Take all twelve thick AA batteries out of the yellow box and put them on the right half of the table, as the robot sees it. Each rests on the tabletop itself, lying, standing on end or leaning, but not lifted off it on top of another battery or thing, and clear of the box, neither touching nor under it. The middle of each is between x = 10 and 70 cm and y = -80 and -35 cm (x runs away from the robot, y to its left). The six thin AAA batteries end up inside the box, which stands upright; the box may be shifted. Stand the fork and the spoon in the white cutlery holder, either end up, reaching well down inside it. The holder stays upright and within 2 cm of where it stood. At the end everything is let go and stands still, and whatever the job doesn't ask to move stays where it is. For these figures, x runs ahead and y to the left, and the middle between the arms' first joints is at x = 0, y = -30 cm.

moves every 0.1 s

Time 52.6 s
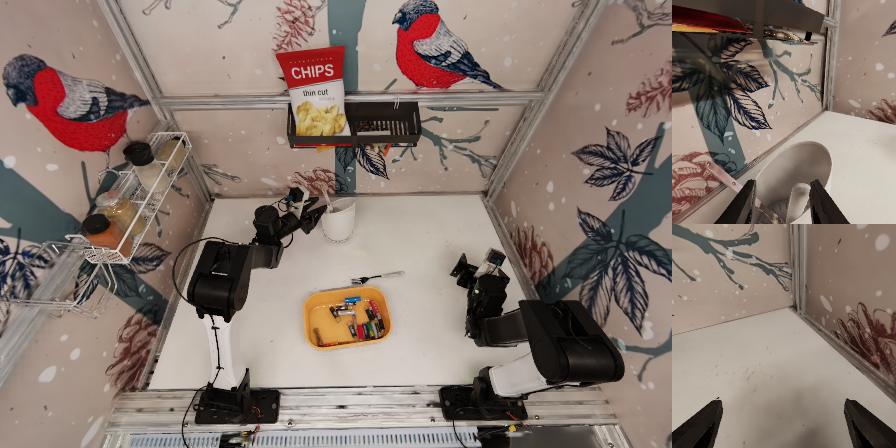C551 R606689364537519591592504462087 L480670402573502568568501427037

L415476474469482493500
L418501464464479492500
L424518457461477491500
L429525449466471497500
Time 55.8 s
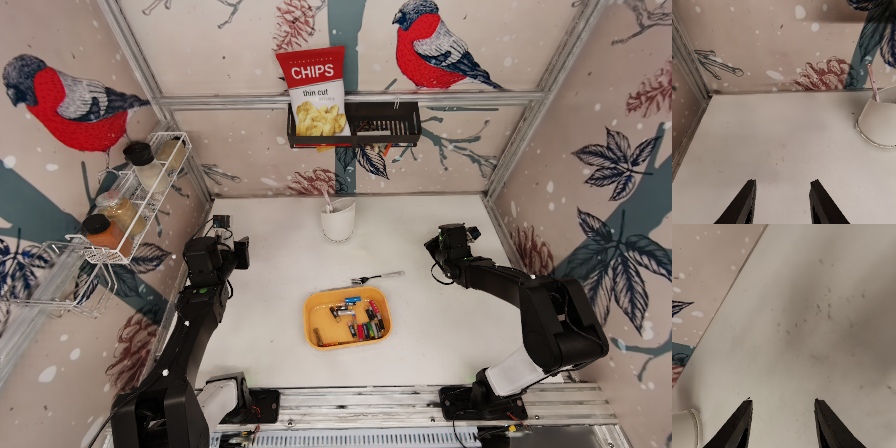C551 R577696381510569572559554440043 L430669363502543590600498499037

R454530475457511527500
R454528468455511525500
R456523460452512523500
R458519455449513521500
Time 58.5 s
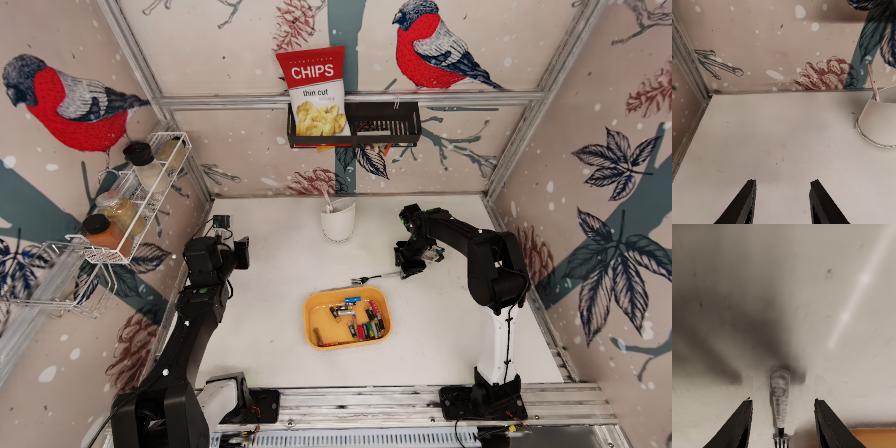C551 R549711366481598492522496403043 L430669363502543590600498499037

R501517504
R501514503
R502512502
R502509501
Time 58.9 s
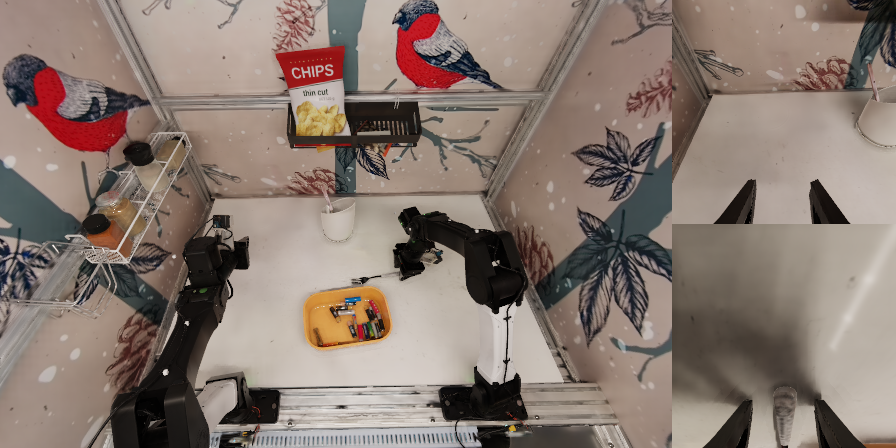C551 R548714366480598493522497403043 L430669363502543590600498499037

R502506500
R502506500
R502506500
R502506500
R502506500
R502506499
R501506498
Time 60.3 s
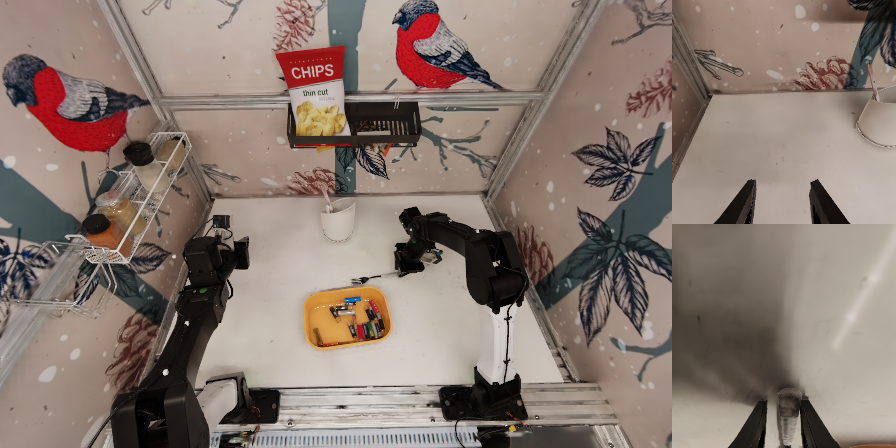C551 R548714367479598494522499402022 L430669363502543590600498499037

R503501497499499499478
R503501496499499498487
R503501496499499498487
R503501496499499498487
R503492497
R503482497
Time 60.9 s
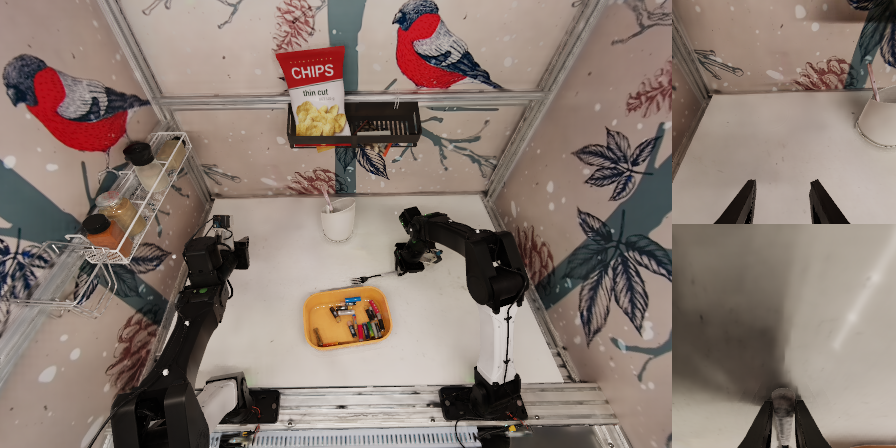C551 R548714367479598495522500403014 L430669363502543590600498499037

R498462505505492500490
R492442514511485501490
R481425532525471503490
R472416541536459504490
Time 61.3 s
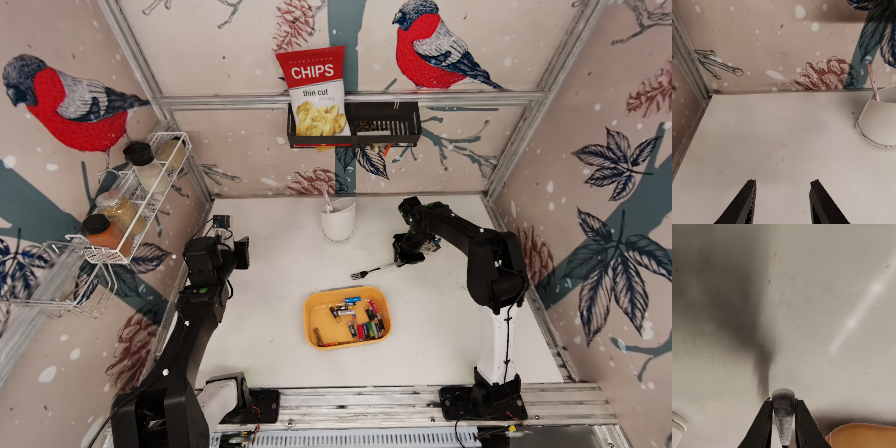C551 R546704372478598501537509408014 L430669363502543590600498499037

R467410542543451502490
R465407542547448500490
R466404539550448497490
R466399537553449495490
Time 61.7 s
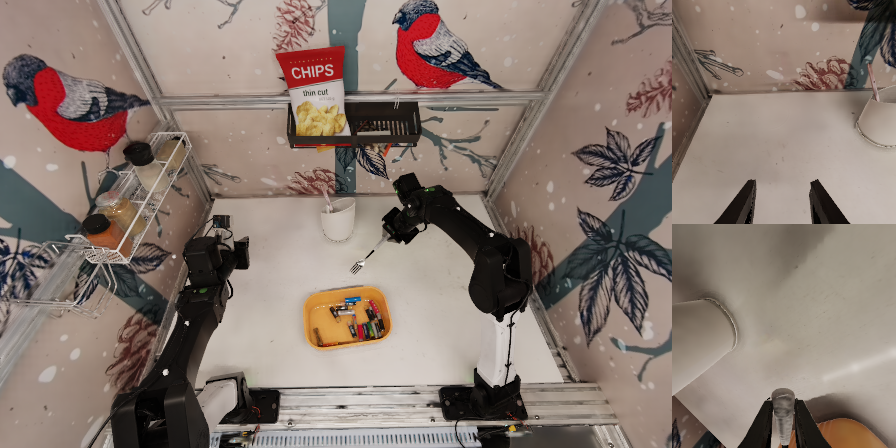C551 R537684384470592525574539445014 L430669363502543590600498499037

R468393532555451493490
R468386528557453491490
R470381523558457490490
R471378518559461489490
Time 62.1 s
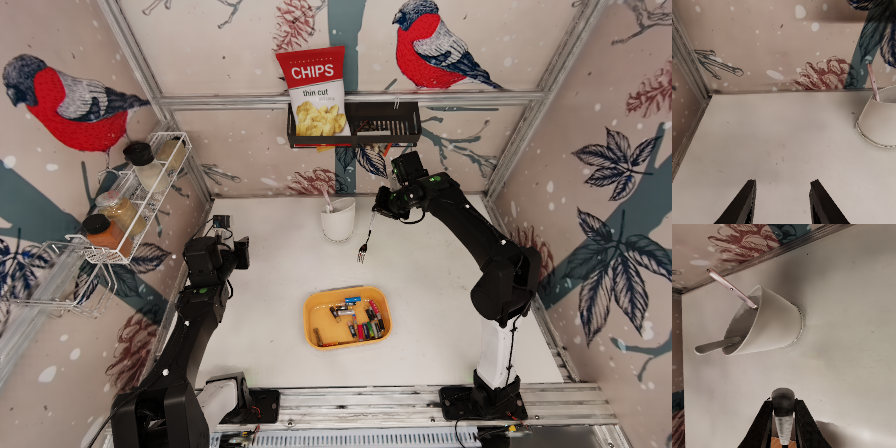C551 R528661393459577548589545504014 L430669363502543590600498499037

R472376513560466488490
R473375509560470488490
R473372508560477490490
R474370507560482493490
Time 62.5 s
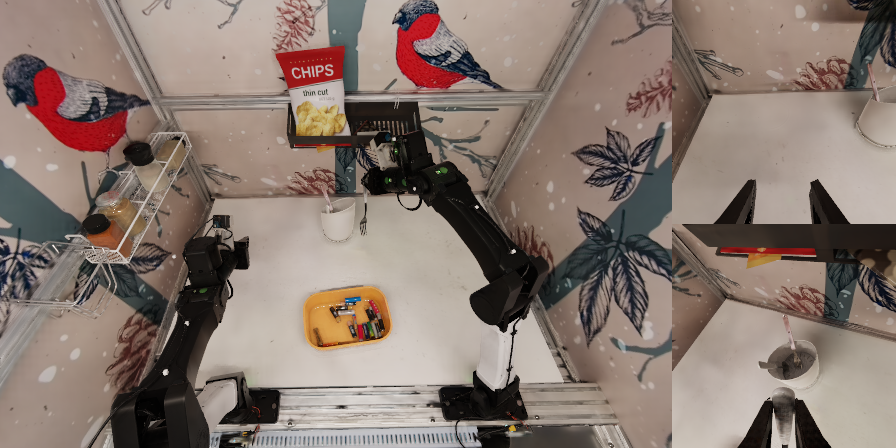C551 R519634398448555566585521549014 L430669363502543590600498499037

R469385517556490500490
R464403526551496506490
R464452537537500508490
R467495543525502507490
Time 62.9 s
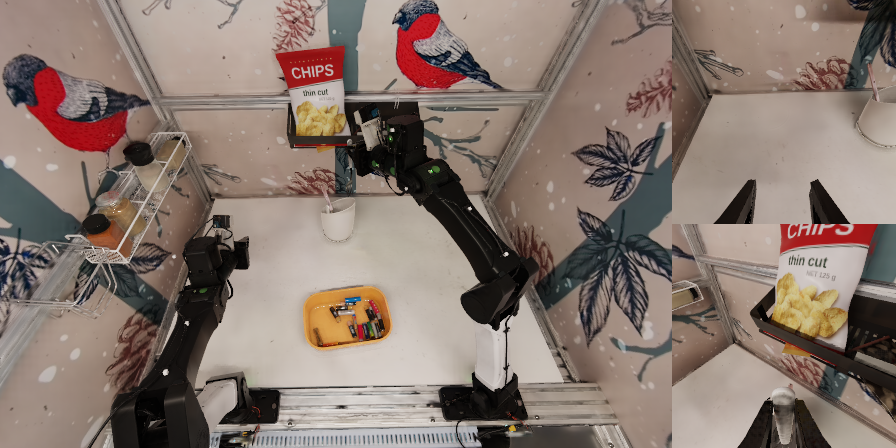C551 R509614404442526577580501560014 L430669363502543590600498499037

R478510534516502506490
R487504524513502505490
R494480511513501507490
R498461503514501508490
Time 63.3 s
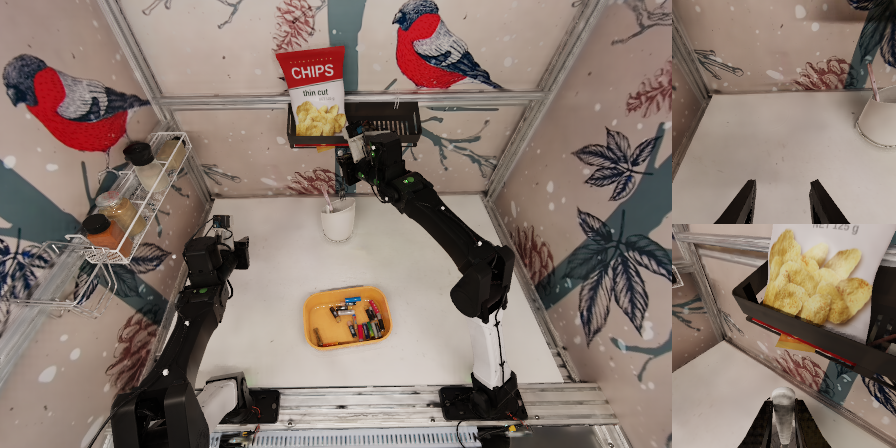C551 R503628414444525579581498559014 L430669363502543590600498499037

R499459500513500508490
R500464499511500506490
R500467498510500506490
R501468498509500505490
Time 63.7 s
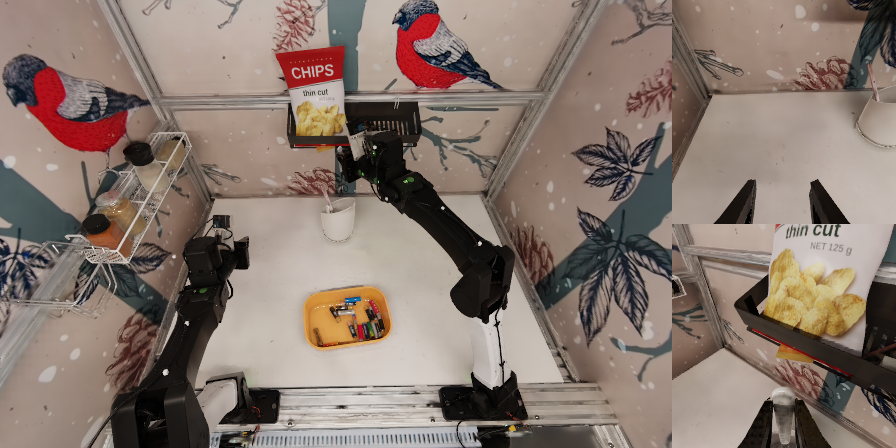C551 R503625414443520580581497558014 L430669363502543590600498499037

R501471498508500505490
R501475497507500504490
R501479497505500503490
R502483496504500502490
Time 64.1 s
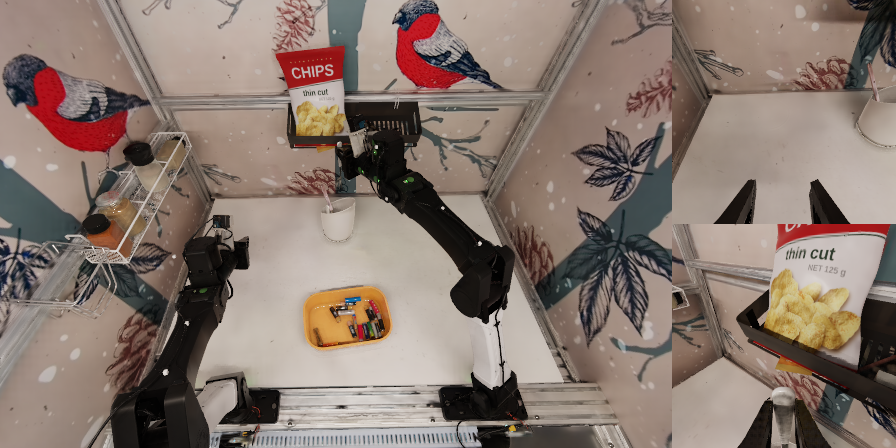C551 R502622415443515581581497558014 L430669363502543590600498499037

R502486496
R502488496
R502490496
R501493497
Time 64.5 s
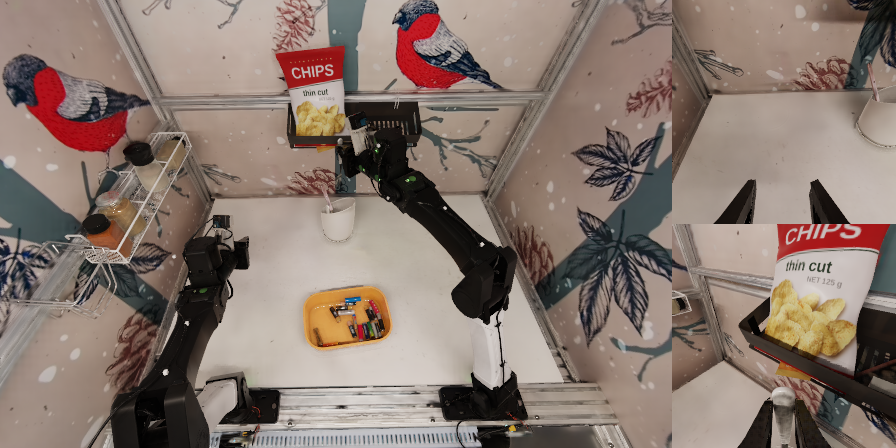C551 R503620414443513581581496558014 L430669363502543590600498499037

R500498499
R500502500
R500505501
R500505501
R499505501
R500505501
R500505501
R500505501
R499505501
R499505501
R500509500500500500490
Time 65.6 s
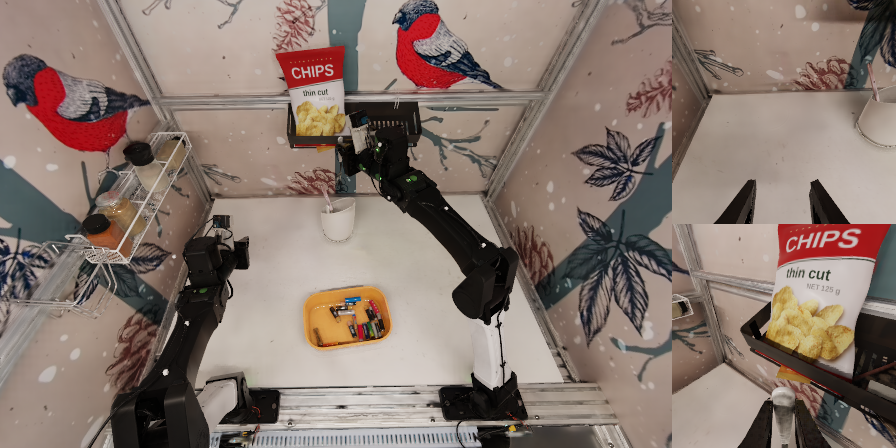C551 R503618414443512581581496558014 L430669363502543590600498499037

R501515500502500501490
R502528498504500502490
R503532496507500504490
R505533494509500506490
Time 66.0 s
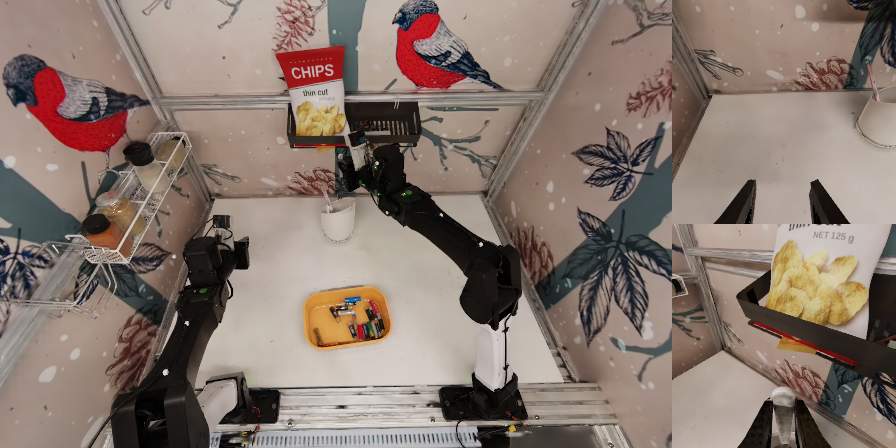C551 R503631413443515580581496558014 L430669363502543590600498499037

R505529495511501507490
R506526495512501508490
R506524495513501508490
R506524495513500508490
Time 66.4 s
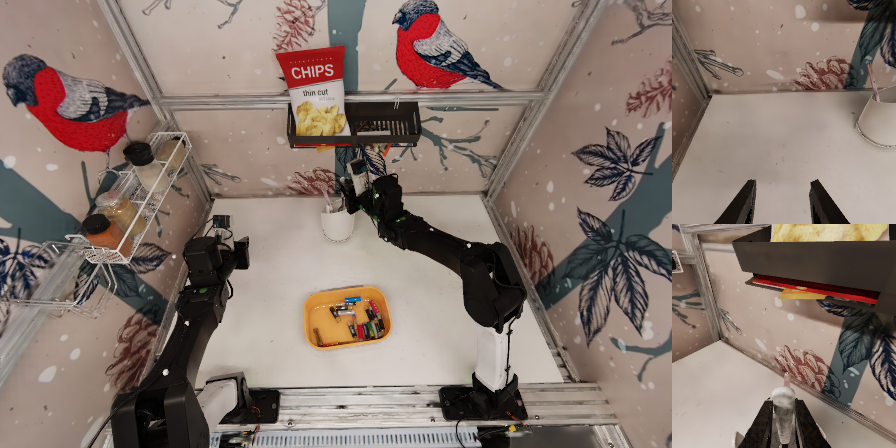C551 R505651410442511581581495558014 L430669363502543590600498499037

R506524495512500508490
R505518497511501507490
R504519500508501505490
R503527502503501502490
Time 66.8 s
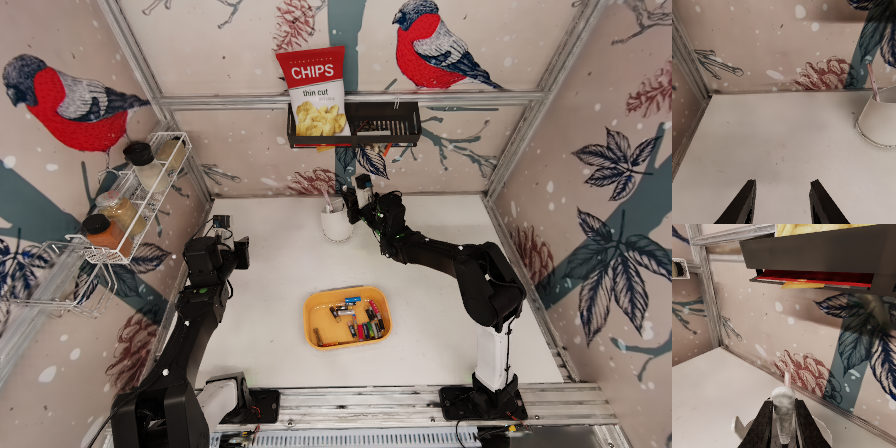C551 R506655407442501582581495558014 L430669363502543590600498499037

R502537503499500500490
R502535503497500498490
R502529504497500498490
R501521503
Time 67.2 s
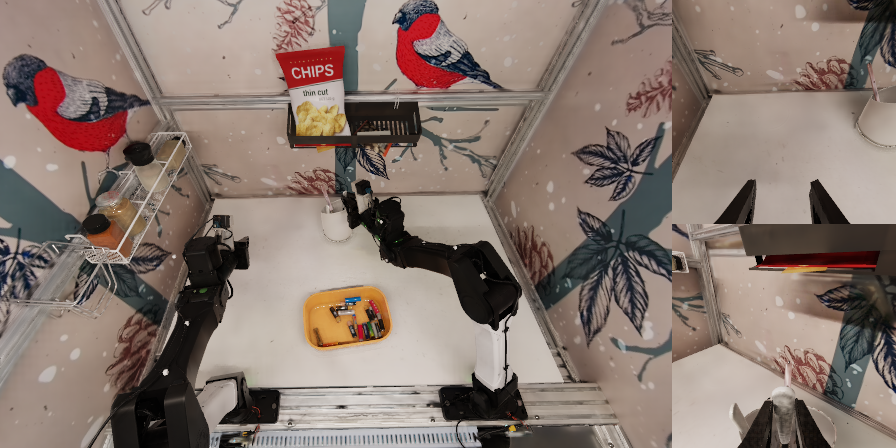C551 R506659407442501582581495558014 L430669363502543590600498499037

R501518503
R501519503
R501519503
R500519503497500499490
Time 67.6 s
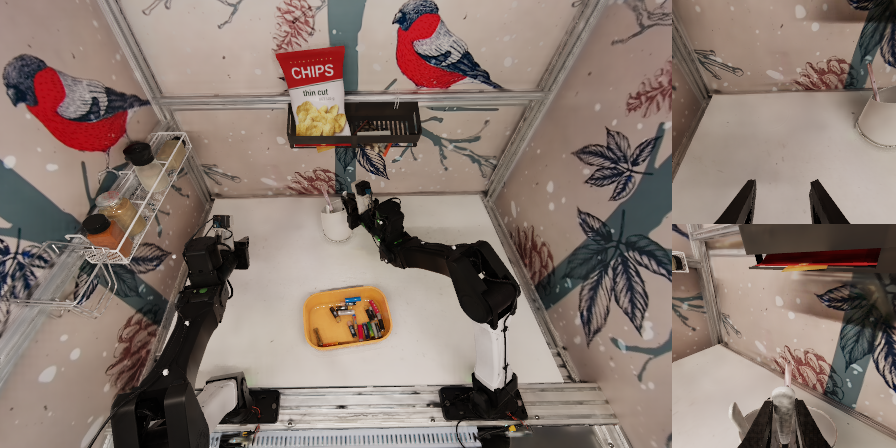C551 R506660407442500582581495558014 L430669363502543590600498499037

R499515501
R500507501
hold
R501497500
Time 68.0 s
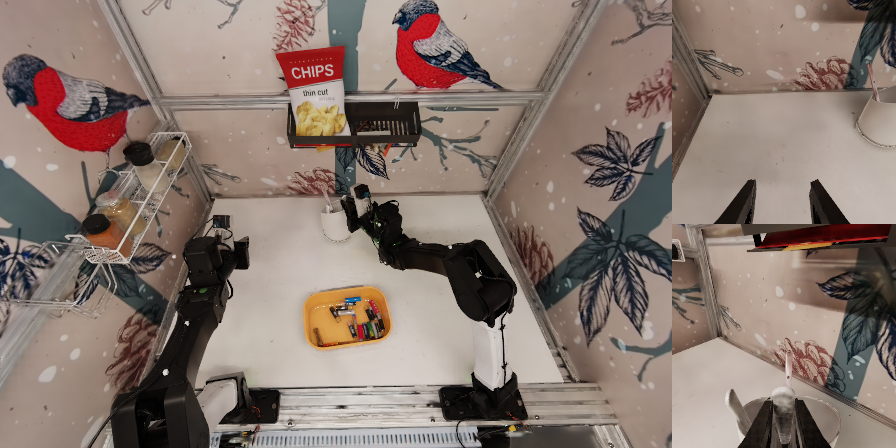C551 R506664407442503581581495558014 L430669363502543590600498499037

R501497500
R501498500
R500498500
R500498500
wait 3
R500499500500500500524
R500498500500500500524
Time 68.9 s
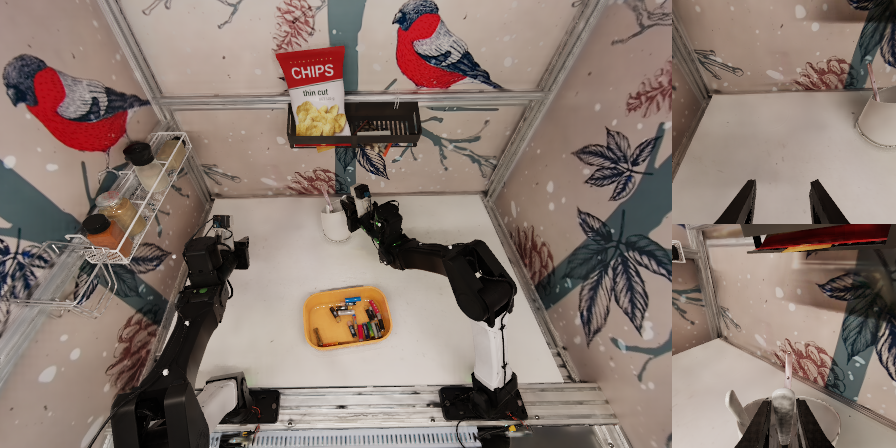C551 R506664407442503581581495558026 L430669363502543590600498499037

R500498500500500500520
hold
hold
hold
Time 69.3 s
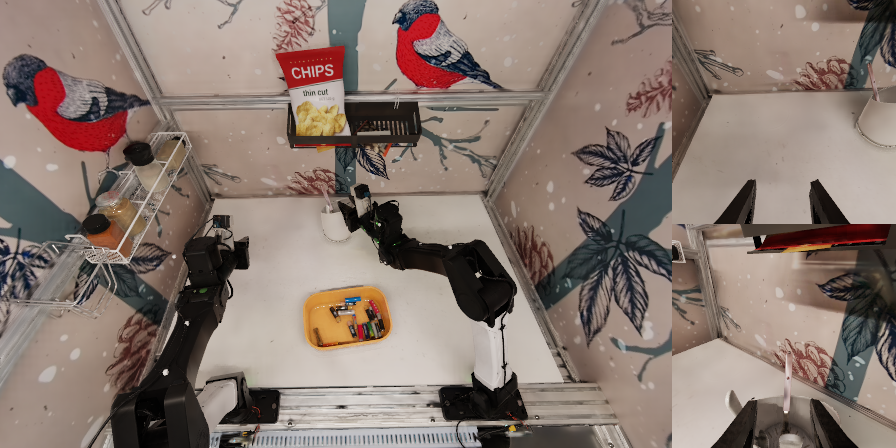C551 R506664407442503581581495558036 L430669363502543590600498499037

R502490497
R504481494
R500477478494499495500
R495472462489497491500
R489487442482495485500
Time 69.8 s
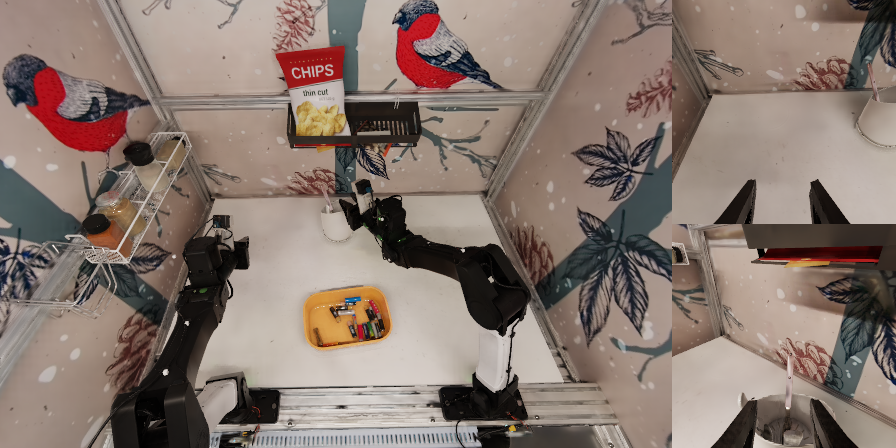C551 R507659404442507581581495558036 L430669363502543590600498499037

R482510427477492479500
R485540418472491473500
R494561415469491469500
R508568415470491468487
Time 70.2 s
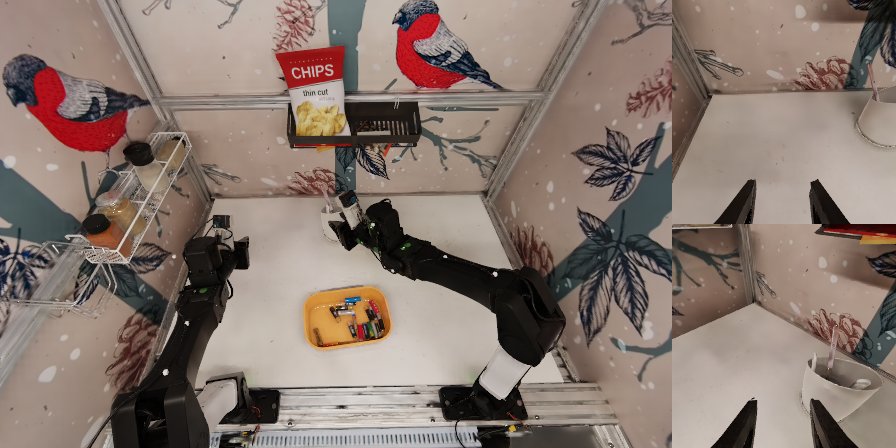C551 R499658378437535569572495569034 L430669363502543590600498499037

R516563414472491469487
R523556415475490471493
R527551415477490472500
R533550415478490473500
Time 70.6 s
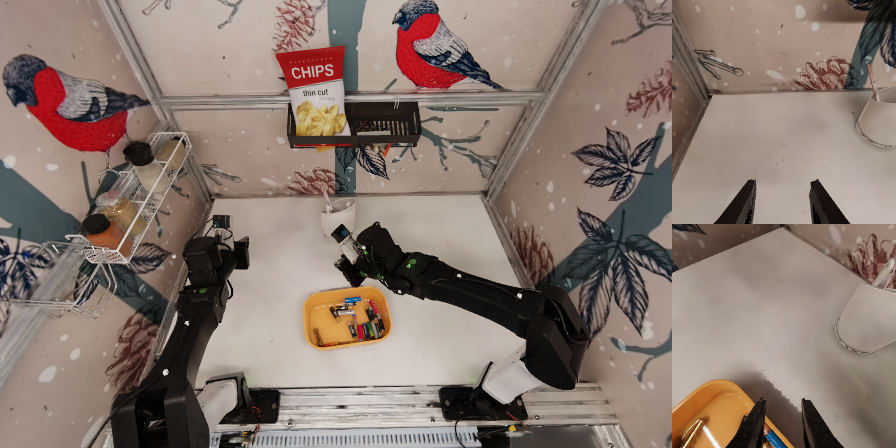C551 R502671353442564550562495578024 L430669363502543590600498499037

R537550416479490473500
R541547421481490474500
R543543426482491475500
R538534444486494480500
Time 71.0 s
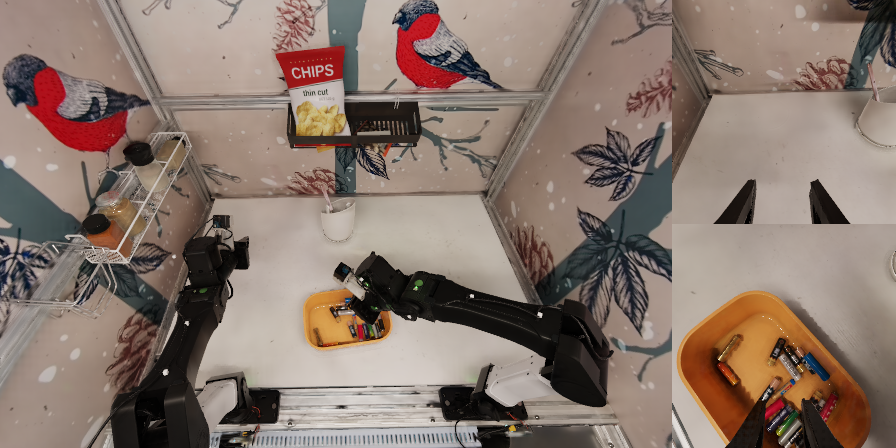C551 R511683330453583531552497586024 L430669363502543590600498499037

R532525458489496484500
R523516475493498489500
R516510484495499493500
R511506490497499495500
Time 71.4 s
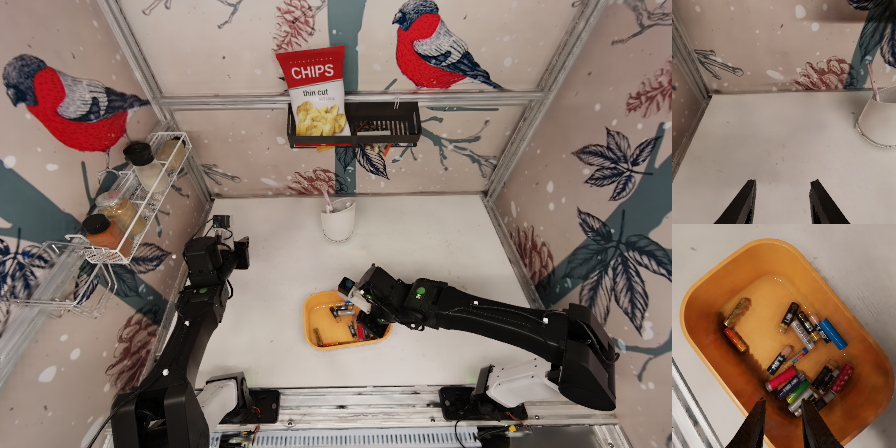C551 R515686324460588525550498587024 L430669363502543590600498499037

R509505491498499496500
R508504492498499496500
R508504492498499496500
R507503493498499497500
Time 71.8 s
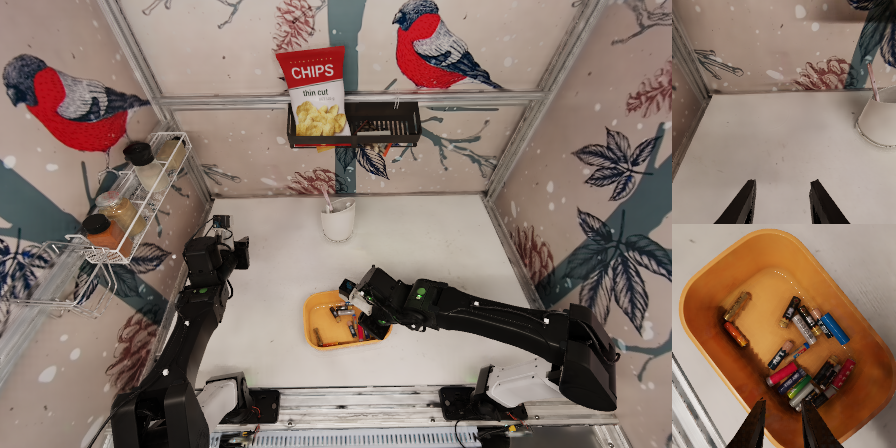C551 R516687323461589524550498587024 L430669363502543590600498499037

R505503495
R503501498
hold
hold
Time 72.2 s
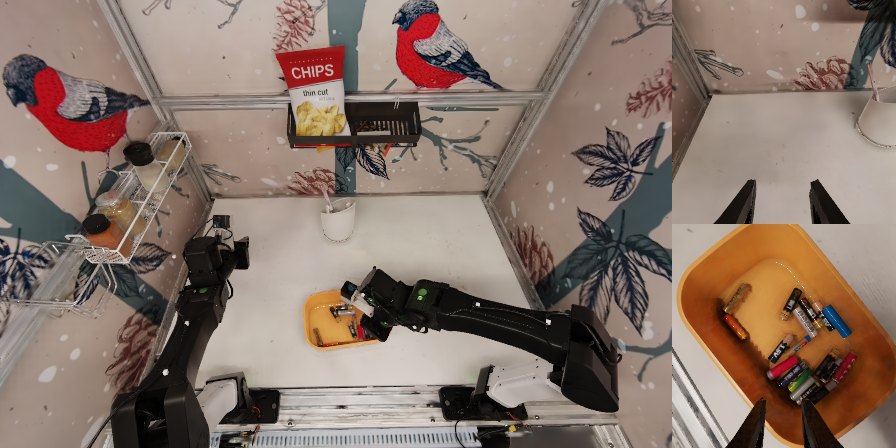C551 R518688322463590523549498587024 L430669363502543590600498499037

hold
hold
R494501503499505500500
R489502506498509499500
R474507514495522496500
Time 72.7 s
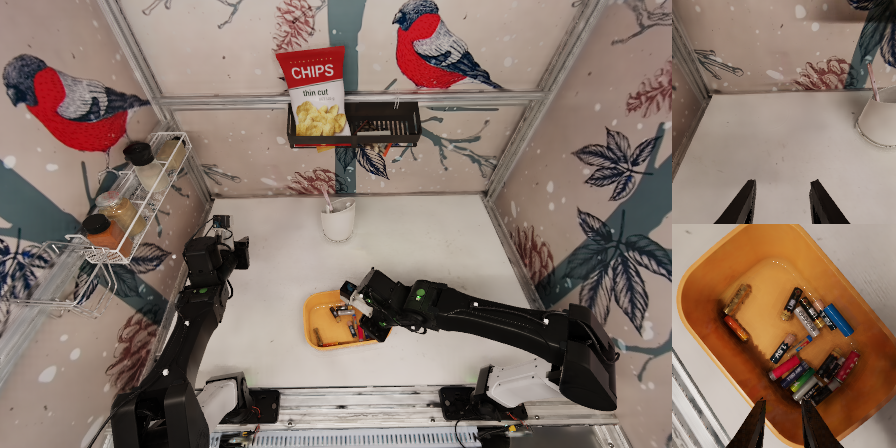C551 R517688322465591523553499585024 L430669363502543590600498499037

R460510523493534494500
R456522527493541494500
R462532526494544494500
R480543519497535495500
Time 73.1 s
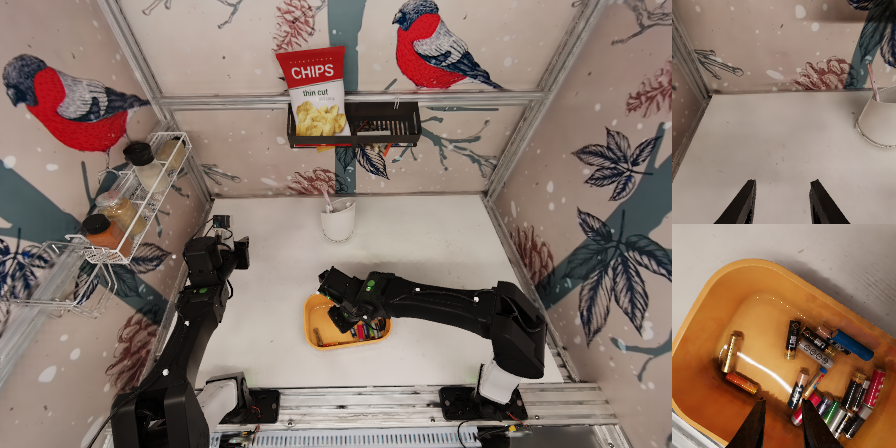C551 R503694327477594525575501566024 L430669363502543590600498499037

R490547514499526496500
R497538509501516498500
R498530508502510500500
R498520506502506500500
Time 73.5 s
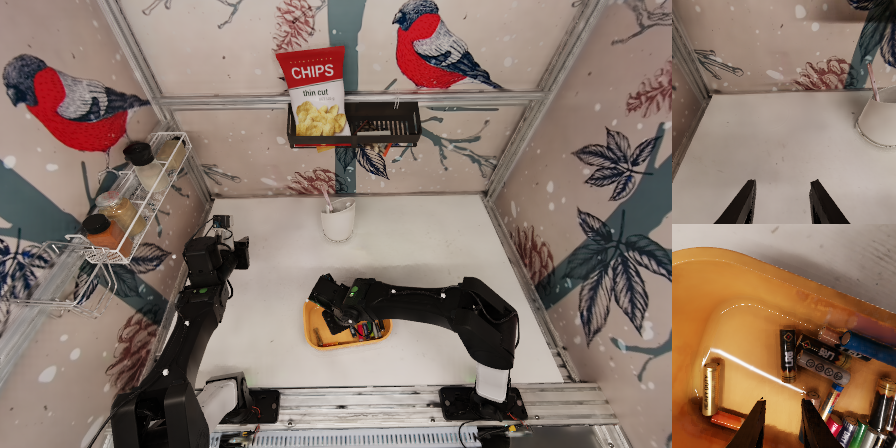C551 R502705328485595526586500550024 L430669363502543590600498499037

R498513506502503500500
R498509505502502499500
R500509504502502498500
R501510504502502498500
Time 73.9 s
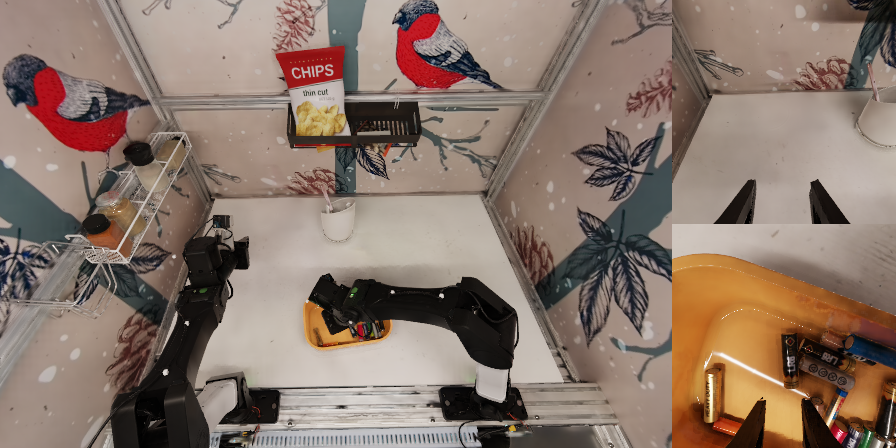C551 R501706328484595527587501549024 L430669363502543590600498499037

R501510504502502497500
R502509503
R502505502
hold
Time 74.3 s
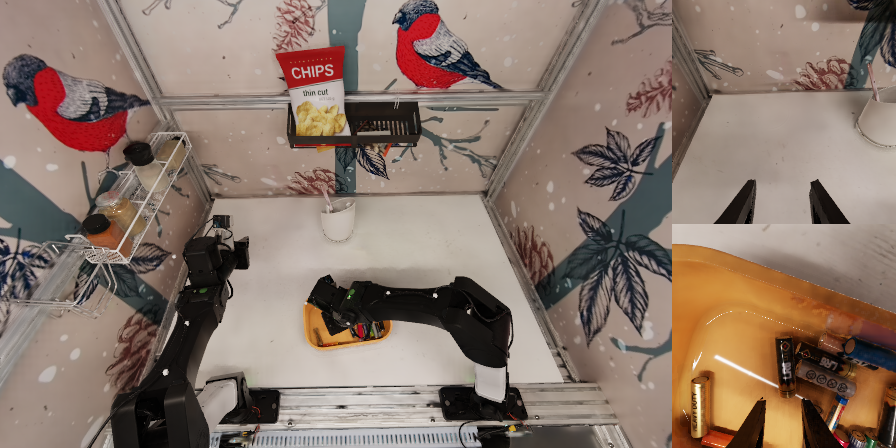C551 R501708329487595529588498547024 L430669363502543590600498499037

hold
hold
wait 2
R499505502499498501500
R498511504498497500500
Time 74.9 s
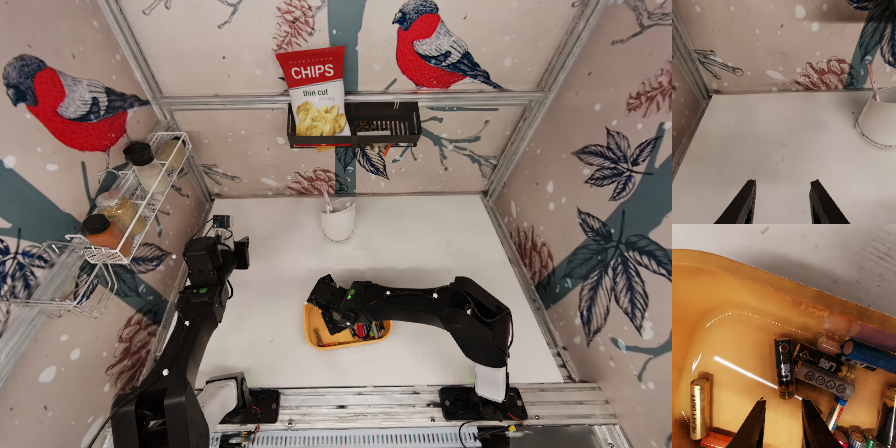C551 R501708330486595529588498547024 L430669363502543590600498499037

R498516505498497500500
R498519503497497500500
R498515502497498500500
R499510503
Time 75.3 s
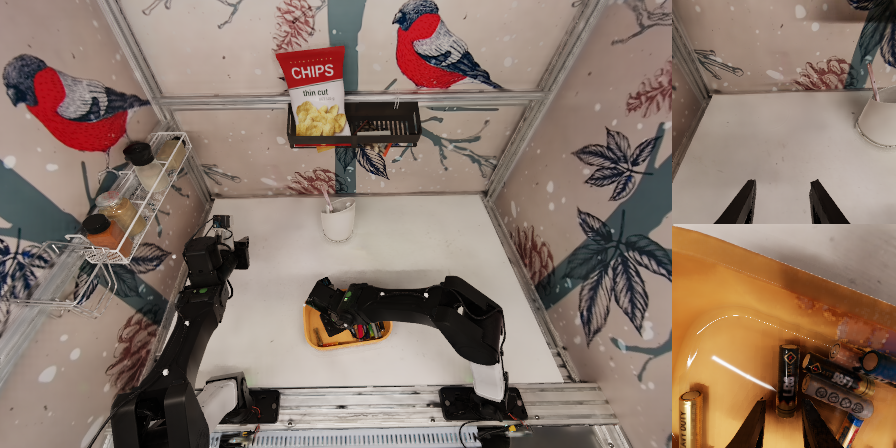C551 R500713330487595528587498549024 L430669363502543590600498499037

R500507503
R500504502
R501503502
R501502501
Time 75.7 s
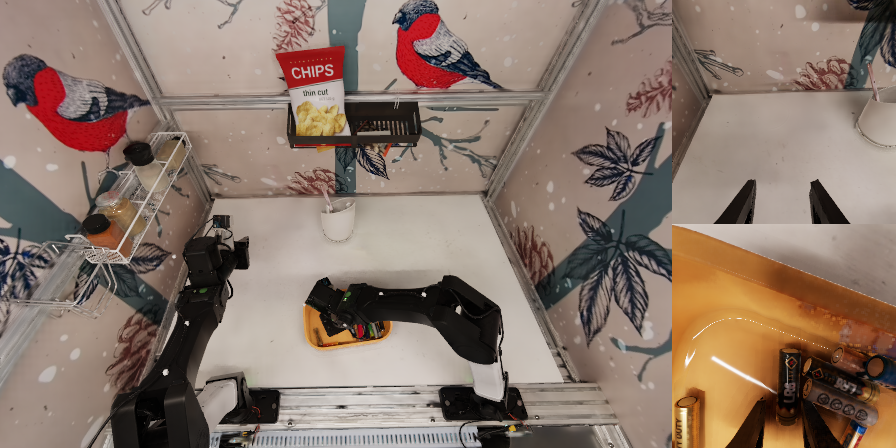C551 R500714330487595528587498549024 L430669363502543590600498499037

R501502501
R502503501
R501502501
R501502500
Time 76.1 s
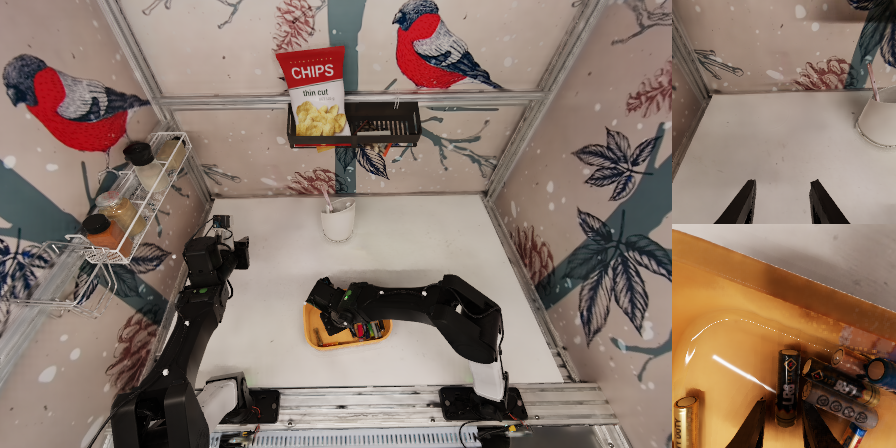C551 R500714330486595527587499550024 L430669363502543590600498499037

hold
hold
hold
hold
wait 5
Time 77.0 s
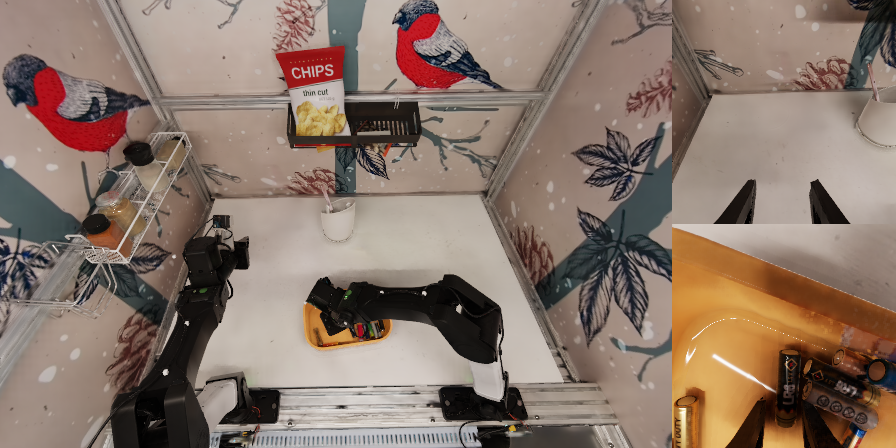C551 R500714330486595527587499550024 L430669363502543590600498499037

R501501500500500500484
R501501500500500500484
R500501499500500500492
R500501498500500500495
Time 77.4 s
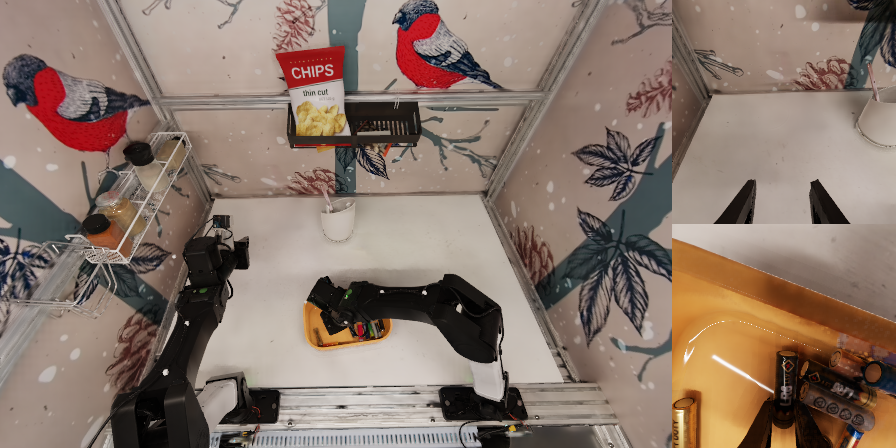C551 R500714331486595527587499550014 L430669363502543590600498499037

R501491496500500500495
R502482494500500500495
R502458495
R502435496
R500424499501501502504
R498422501502501504500
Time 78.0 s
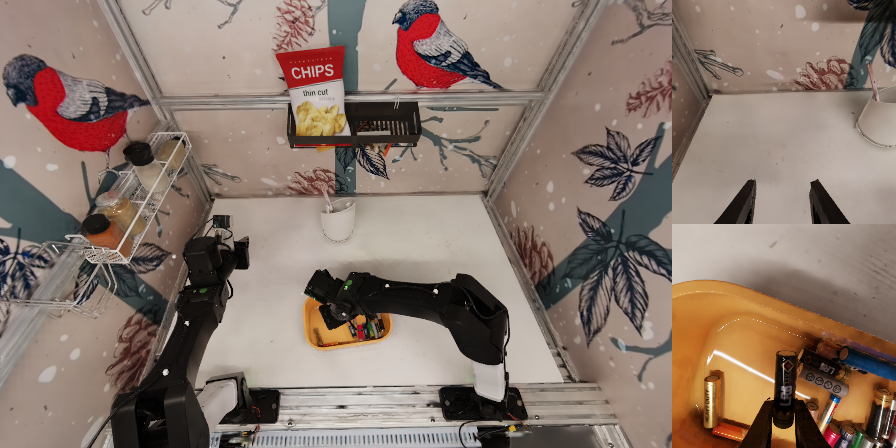C551 R499702331486596526587499550014 L430669363502543590600498499037

R503446498502501502490
R506469495
R507482494500500499504
R504483497
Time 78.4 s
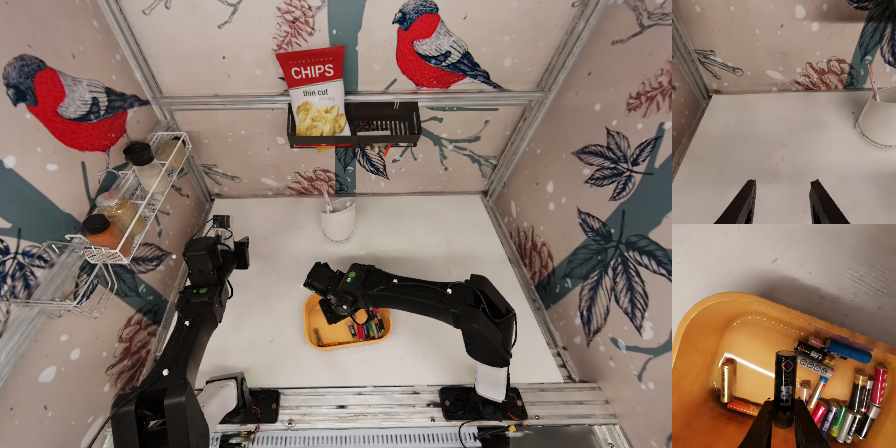C551 R501696331487596525587498550014 L430669363502543590600498499037

R501482499
R500482499
R498482500502500503500
R497483501502500503500
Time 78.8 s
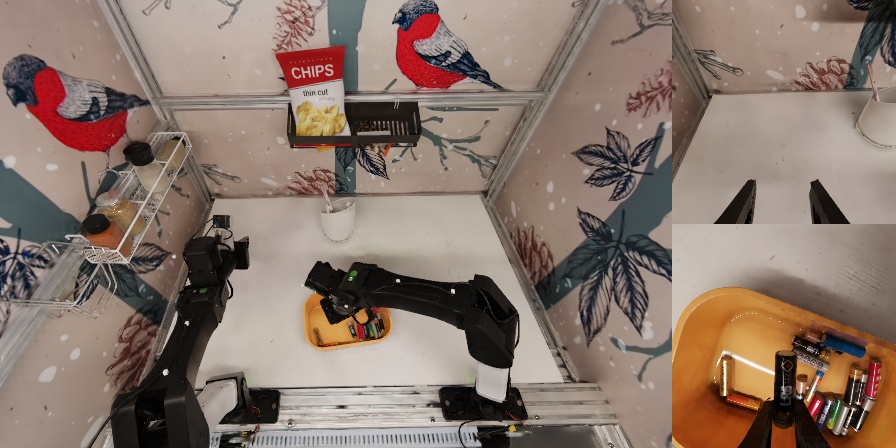C551 R502694330488596525587498550014 L430669363502543590600498499037

R496488501502500502500
R499497500
R500502499
R501503499
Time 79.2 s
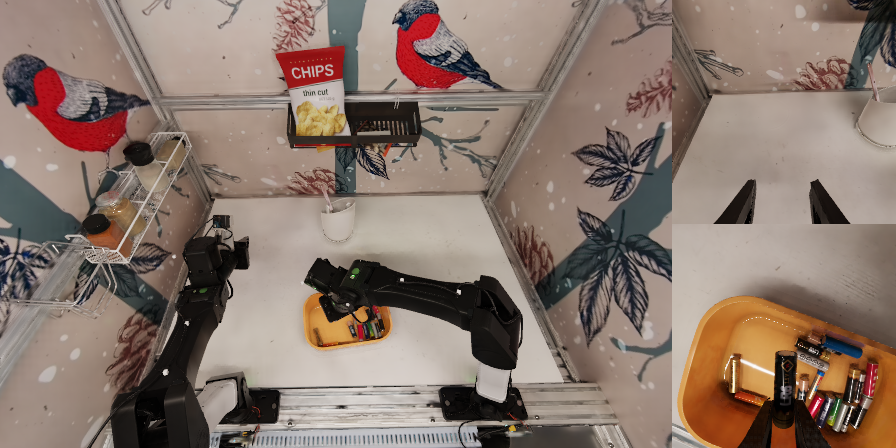C551 R500690330485595526587500550014 L430669363502543590600498499037

R501503500
R501503501
R501503501
R501503500
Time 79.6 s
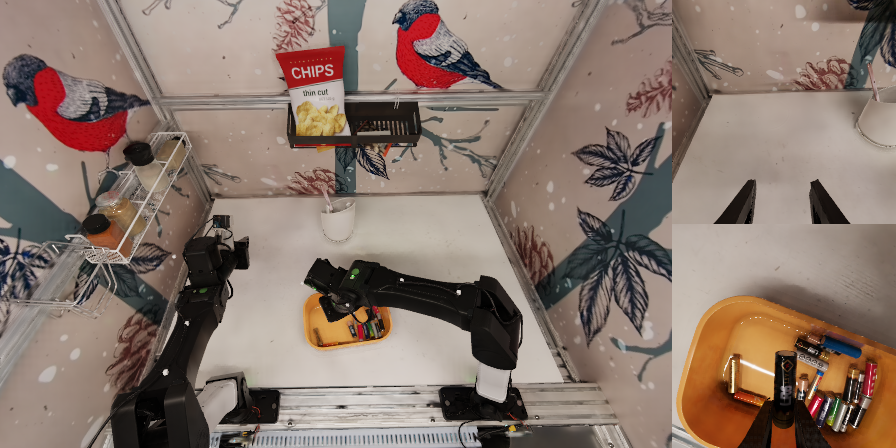C551 R500690331486595527587499550014 L430669363502543590600498499037

R501503500
R501503500
R500503500
R510503501
R519503502
R543501505
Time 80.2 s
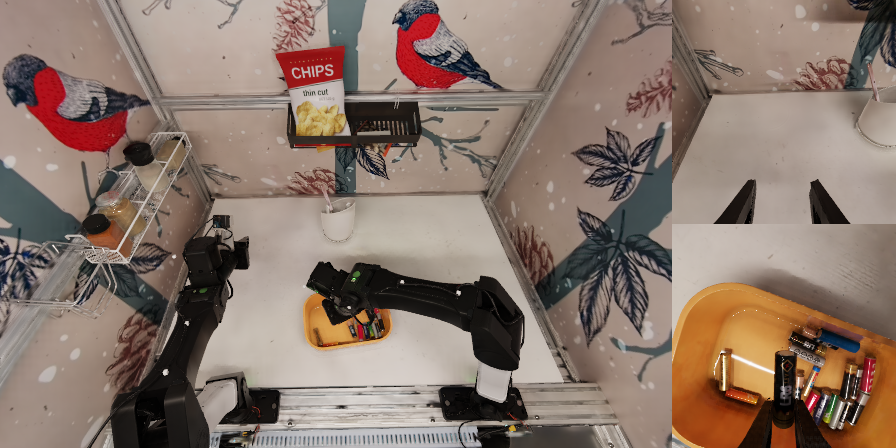C551 R504693329489596526587497550014 L430669363502543590600498499037

R560494510
R574489515501500503500
R576489515502498504500
R574495513501496504500
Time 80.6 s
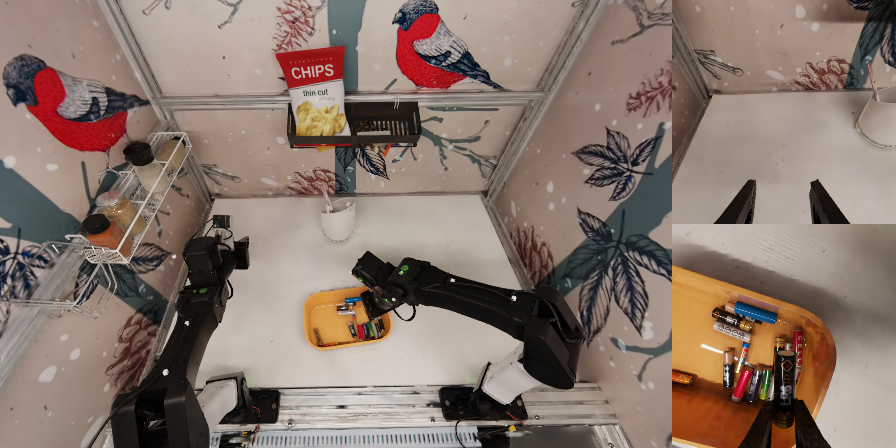C551 R530691333490596527589497545014 L430669363502543590600498499037

R574501510500494502500
R560518508500493502500
R545534506500492502500
R521552503500491503500
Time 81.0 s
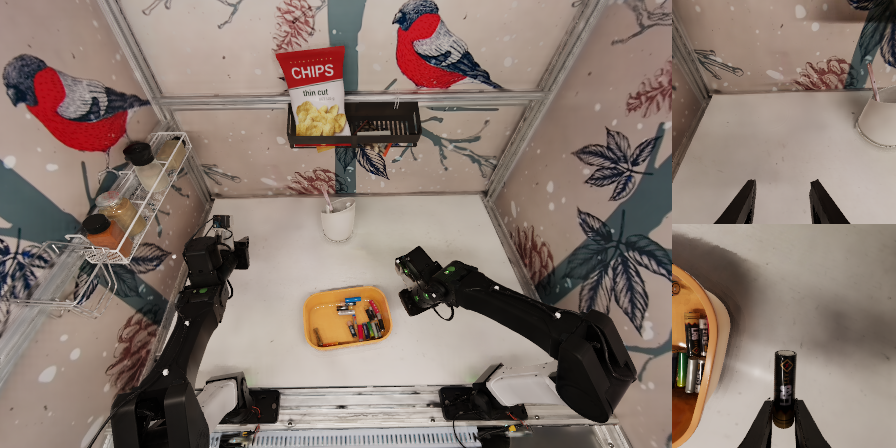C551 R554698335492596526590496543014 L430669363502543590600498499037

R503558504501491504500
R490547508503493505500
R487534512504495506500
R486519514505496506500
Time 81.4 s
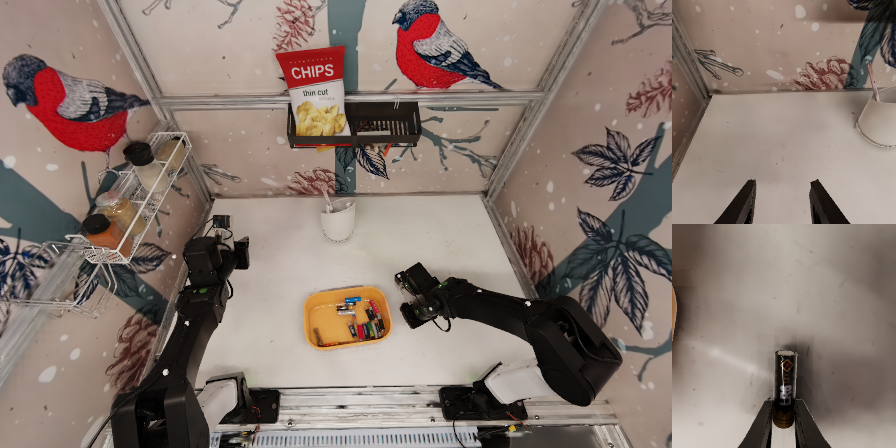C551 R555713333492597523588496547014 L430669363502543590600498499037

R489512512505497506500
R491508507503497505514
R495507502500498503513
R497507499499498502509
